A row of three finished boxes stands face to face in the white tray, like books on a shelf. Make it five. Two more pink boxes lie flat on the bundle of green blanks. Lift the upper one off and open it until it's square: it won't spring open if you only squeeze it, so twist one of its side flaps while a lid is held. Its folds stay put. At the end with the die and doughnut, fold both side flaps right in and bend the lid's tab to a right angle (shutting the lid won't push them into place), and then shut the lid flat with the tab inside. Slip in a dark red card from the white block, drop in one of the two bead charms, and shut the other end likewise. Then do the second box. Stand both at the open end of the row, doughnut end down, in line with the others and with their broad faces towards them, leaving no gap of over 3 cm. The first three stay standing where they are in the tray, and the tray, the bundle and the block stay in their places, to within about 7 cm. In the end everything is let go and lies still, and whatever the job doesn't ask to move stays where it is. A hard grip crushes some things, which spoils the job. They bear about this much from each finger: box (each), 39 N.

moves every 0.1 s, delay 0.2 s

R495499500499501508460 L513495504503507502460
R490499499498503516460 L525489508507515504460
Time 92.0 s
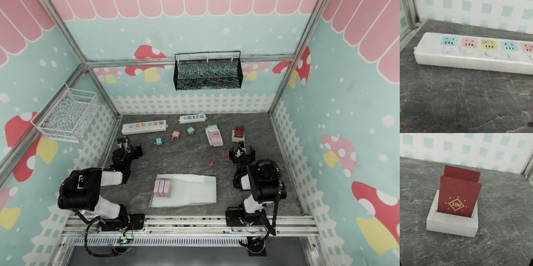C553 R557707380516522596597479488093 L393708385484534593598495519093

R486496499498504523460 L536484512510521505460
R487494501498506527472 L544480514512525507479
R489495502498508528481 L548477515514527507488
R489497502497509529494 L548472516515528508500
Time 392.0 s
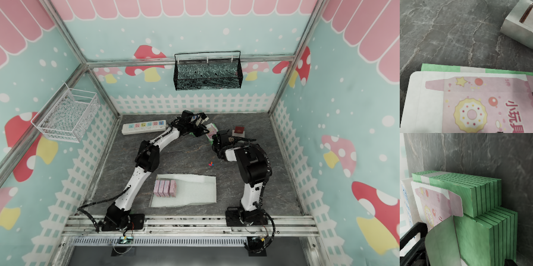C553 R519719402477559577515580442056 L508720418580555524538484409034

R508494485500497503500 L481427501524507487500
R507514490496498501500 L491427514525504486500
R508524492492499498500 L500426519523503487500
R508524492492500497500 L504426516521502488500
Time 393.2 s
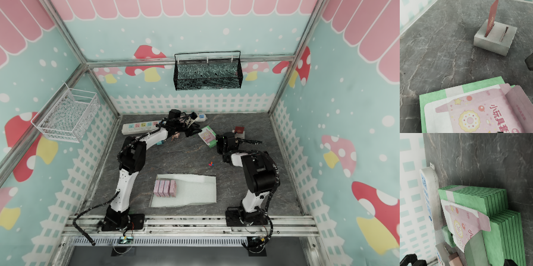C553 R523713397468553579510585448056 L496702411588540526528500404034

R489485503529470460515 L471457494531507489500
R491489502531469451500 L471454492531508489500
R494492502524477463500 L482460495525506491500
R495493502522478464500 L484462495524506492500
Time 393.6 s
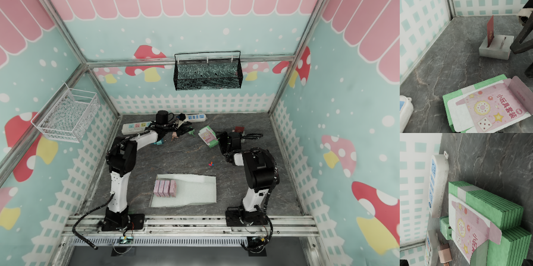C553 R524711399461546579536587467082 L484695409592526529525518405034

R495494502521480466500 L485467494522505492500
R494494501521480466500 L483471492520505493500
R495495501516485475500 L487476495515503495500
R496495502514487478500 L488477497514502495500
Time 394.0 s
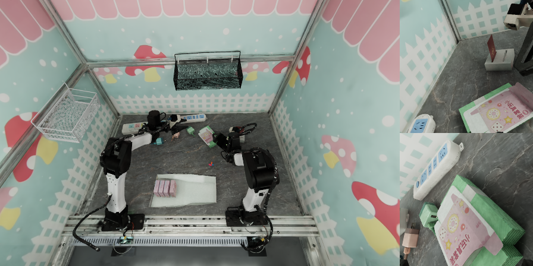C553 R523711399460546579570572494082 L477687408595514527521534408034

R496495502513488481500 L491479497513502496500
R496495501512489482500 L491482496511502496500
R495495501511490485500 L491484497510501497500
R495495501509491487500 L491485498509500497500
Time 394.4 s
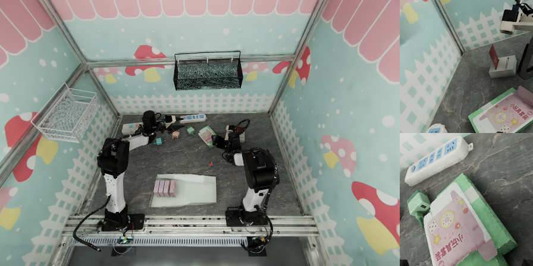C553 R523711399460545580584554512082 L473682407597507525520543412034

R495495501509492488500 L492486498508500497500
R495495501508492489500 L493486499508500497500
R495495501508493489500 L493488499507500497500
R496495501506494492500 L495489500505499497500
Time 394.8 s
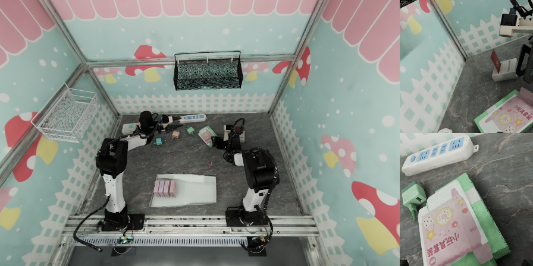C553 R523711399460545580589540522082 L471680406597503524519549415034

R496495501513488480500 L497492500503499498500
R496495502520481467500 L498494501
R495495501517483471500 L499495501
R495495501512488481500 L499495502
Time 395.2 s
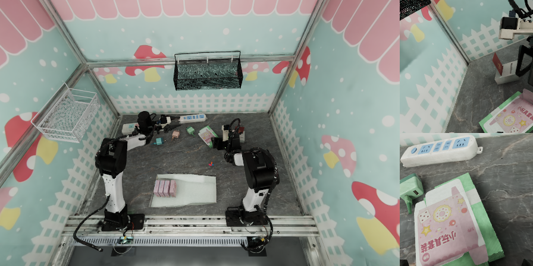C553 R523711399460545580592520535082 L469678405597500522519553417034

R495495501507494491500 L498495502
R496495502504496496500 L498496503
R496495501503498499500 L499497503
R496495501 L499499503
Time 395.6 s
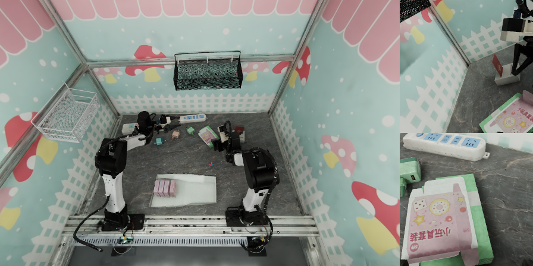C553 R523711399460545580590503544082 L469677405598500522519553417034

R496495501
R496496501
R497496501
R497497501
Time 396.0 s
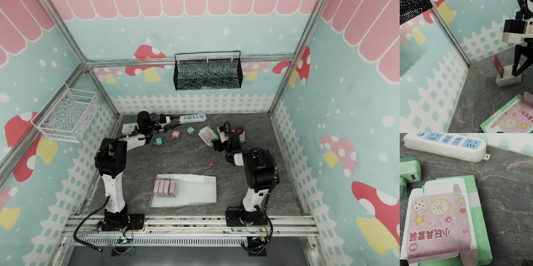C553 R523711399460545580590501545082 L469677405597499522519553417034

R498498501
hold
hold
hold
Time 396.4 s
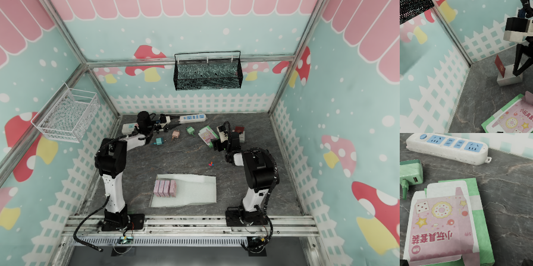C553 R522710399459544580589500545082 L469677405597499523520553418034

hold
R492503495500495500505
R483506490500491500505
R484506490500491500500
R484512490500491499500
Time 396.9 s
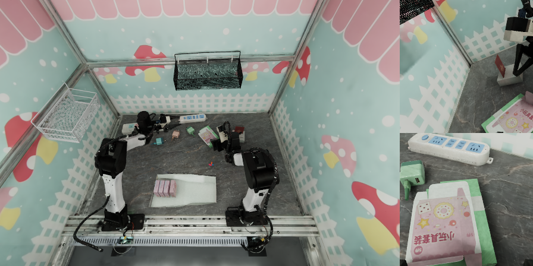C553 R520710398456543579588502548087 L469677405597499523520553418034

R487516491499492499500
R489517492499494498500
R492516495499496498500
R495514499
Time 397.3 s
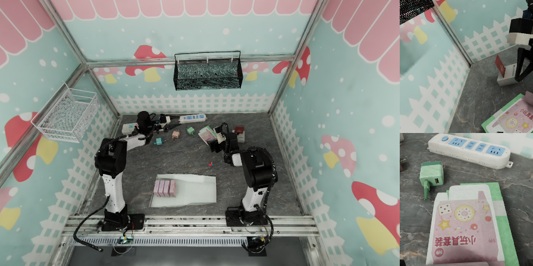C553 R516711397451542576584502554087 L469677405597499523520553418034

R498512500
R498511501
R497508503
R497508503
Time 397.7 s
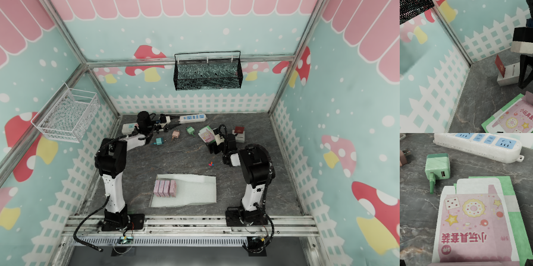C553 R514715397449543574583502556087 L469677405597499523520553418034

R498508505
R498506507
R498505508
R499502507
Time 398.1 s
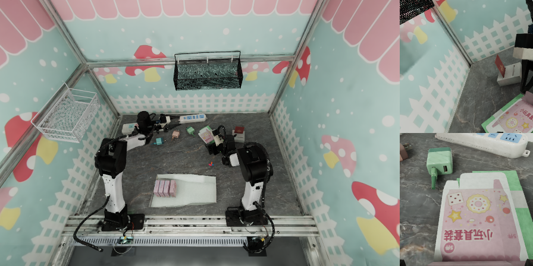C553 R513717397448544573583503556087 L469677405597499523520553418034

R500500506
R502498506
R502499506
R502499505
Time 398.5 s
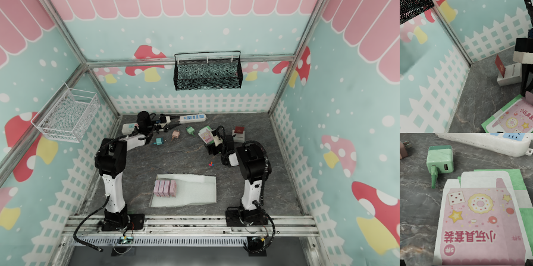C553 R512719397448544573582503557087 L469677405597499523520553418034

R502500505
R502500504
R502501503
R502501501
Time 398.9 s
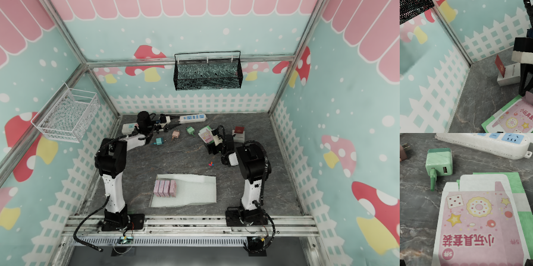C553 R512718398448543574582502557087 L469677405597499523520553418034

hold
hold
hold
R500500500500500500495
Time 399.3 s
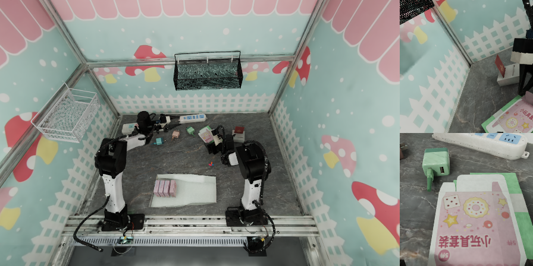C553 R512718399449543574583501556087 L469677405597499523520553418034

R500500500500500501495
R500500500500500501493
R500500500500500501493
R500500499499500500493
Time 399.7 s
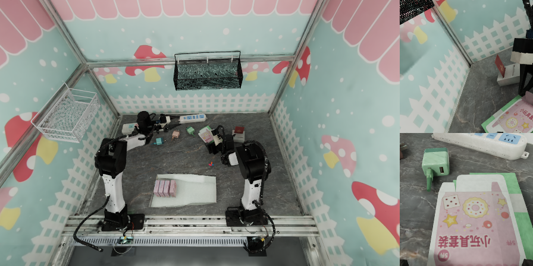C553 R512718399449543574583501556081 L469677405597499523520553418034

R500500499499499500493
R500501499499499500493
R500500499499499500493
R498500499499499500493
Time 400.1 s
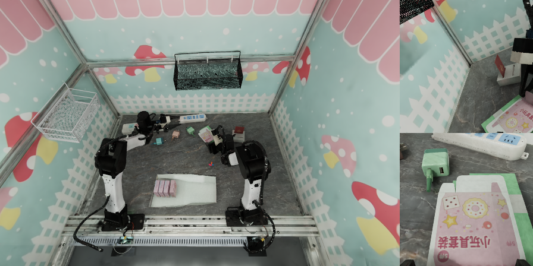C553 R512718399449543575583501556072 L469677405597499523520553418034

R499501499499499500493
R499500499499499500493
R499500499500500501494
R499500499500500500495
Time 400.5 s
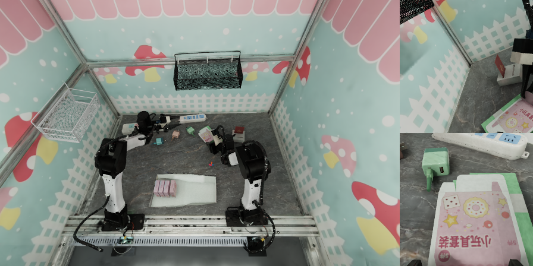C553 R512718399449544574583501556062 L469677405597499523520553418034

R499500499500500500495
R500500499500500500506
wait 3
R501489499
R501479500
R500462500
R499446501
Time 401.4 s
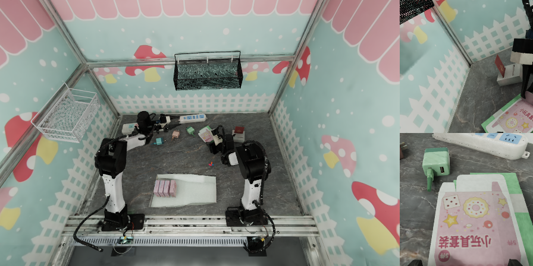C553 R512718398449544574583501556062 L469677405597499523520553418034

R497438499498501500500
R495439495493502499500
R491451488484504497500
R488463481476506495500
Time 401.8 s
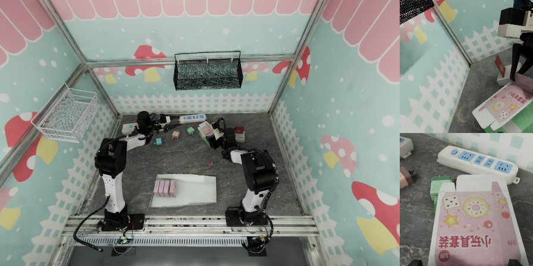C553 R512701399449542575583501556062 L469677405597499523520553418034

R488476476470508493500
R492484473467510492500
R495489471466511491500
R496491470466511491500
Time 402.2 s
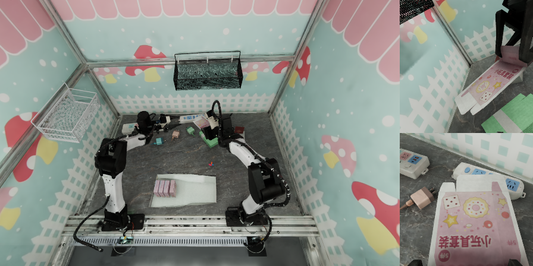C553 R505682397450553569583507555062 L469677405597499523520553418034

R496496470465511490500
R496500470464512490500
R502509474472510491500
R508515479480508492500
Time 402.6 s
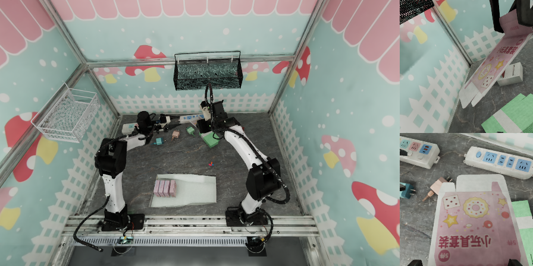C553 R499670392456570556587517547062 L469677405597499523520553418034

R512520483486505493500
R510515491492504495500
R506509497496503496500
R505505500498503497500
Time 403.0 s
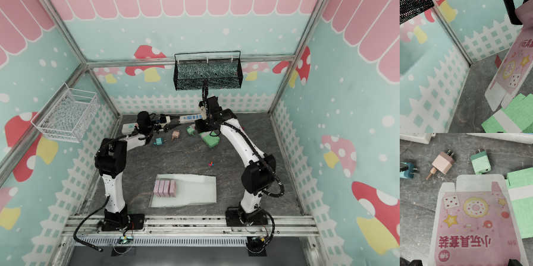C553 R498671387462581544590520539062 L469677405597499523520553418034

R503504500498502498500
R502502501
hold
hold
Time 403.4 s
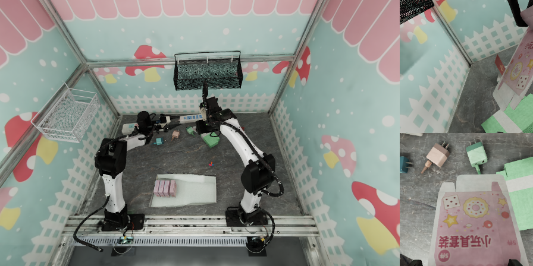C553 R500673386465583542591520537062 L469677405597499523520553418034

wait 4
L504505495506500503500
L508510491513500507500
L511516487518500510500
L513516484521500512500
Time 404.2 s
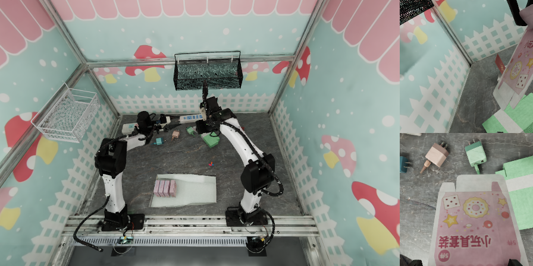C553 R500673386465584542591519537062 L469678405597500523520555419034

L517512482523500512500
L518510481524500513500
L521509486521500511500
L523508491517500509500
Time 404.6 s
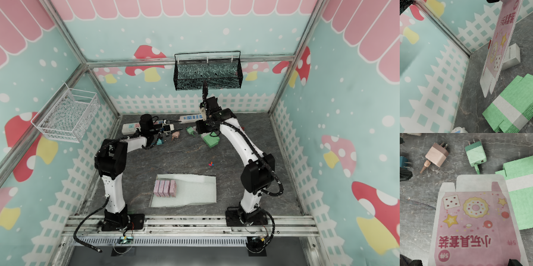C553 R500673386465584542591519537062 L472684402597506525513570430034

L519505495512500506500
L518503498507500504500
L516502502504500502500
L517501503
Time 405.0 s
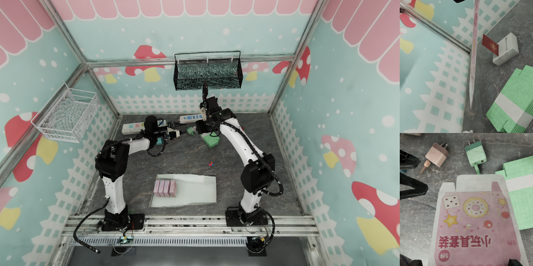C553 R500673386465584542591519537062 L477686399596510525507581442034

L514500503
L514504503
L514508503
L515508504
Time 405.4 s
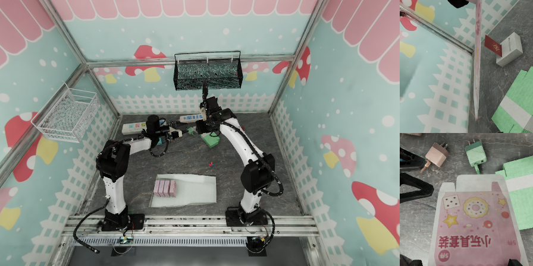C553 R500673386465584542591519537062 L480685399596510526506583445034

L517507503
L515506503
L512506502499500500480
L510507502499500500480
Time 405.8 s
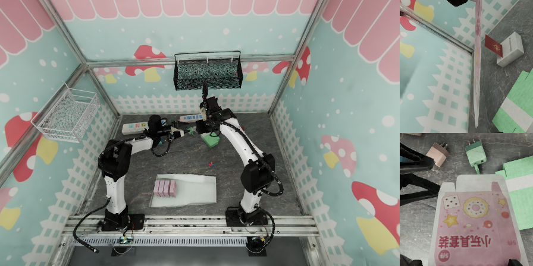C553 R500673386465584542591519537062 L482685400596510526506583445034

L508507501499500500488
L508507501
L508506500
L508506500
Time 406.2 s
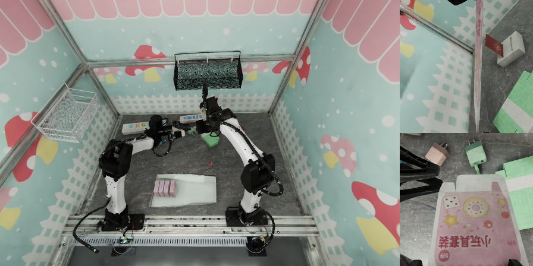C553 R500673386465584542591519537062 L483686401596510527506583445014

L507504500
L505500500
R498499499 L503498501
R497499499 L502497500
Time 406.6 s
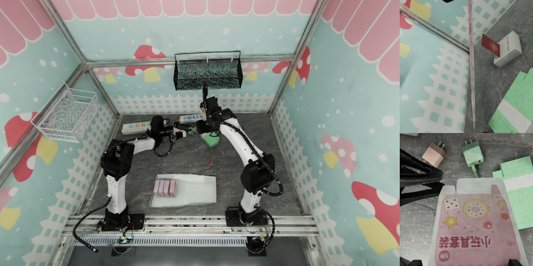C553 R500673387467584543592518536062 L484688401596511526506583444014

R497499499 L501497500
R497499499 L501498499
R497500499 L501498499
R498500498 L501498499
